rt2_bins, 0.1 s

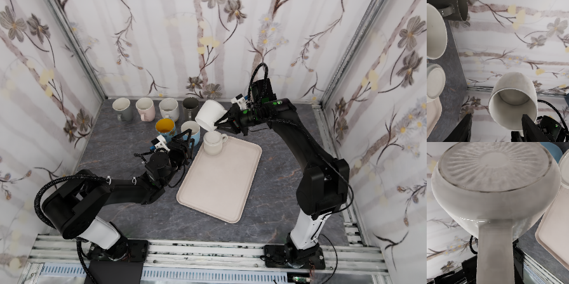R 368 -34 279, 9 86 -51, -9 -50 -86, 15. L 358 71 218, 91 -41 1, 3 9 99, 54. Camera -142 -36 921, 56 2 -83, 4 -100 0

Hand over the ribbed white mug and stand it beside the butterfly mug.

0 128 128 130 129 125 129 255 128 121 129 122 129 124 107
